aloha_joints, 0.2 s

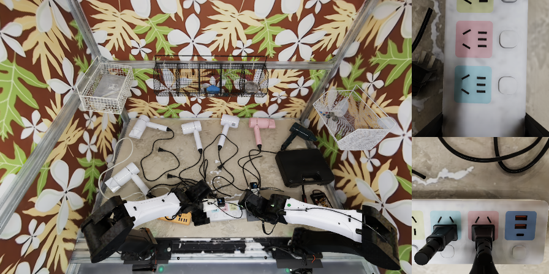R joints 60 69 35 -45 16 53, 140 -145 43, 31 3 -95, 9 -100 0, 0. L joints -53 79 35 -24 11 28, 142 61 27, 5 -41 -91, -99 -12 0, 78. Camera -108 68 887, 62 -1 -78, -1 -100 0
[-0.930, 1.376, 0.618, -0.420, 0.199, 0.480, 0.82, 1.046, 1.196, 0.617, -0.792, 0.276, 0.929, 0.00]

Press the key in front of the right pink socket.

[-0.930, 1.376, 0.618, -0.420, 0.199, 0.480, 0.72, 1.049, 1.196, 0.656, -0.849, 0.277, 0.932, 0.00]
